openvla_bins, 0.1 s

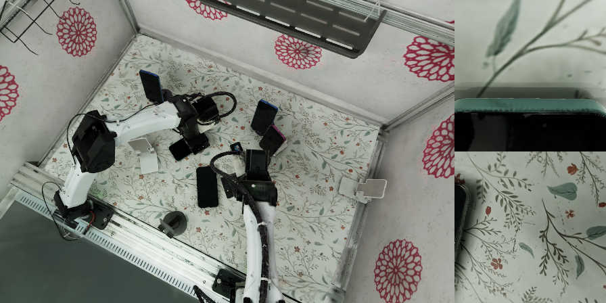R 48 83 750, -13 -4 99, 94 -33 11, 92. L -128 -41 895, -2 32 95, 56 79 -25, 92. Camera 853, 0 -30 -95

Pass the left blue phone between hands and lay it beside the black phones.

128 128 128 128 128 128 254 128 125 118 128 128 128 254
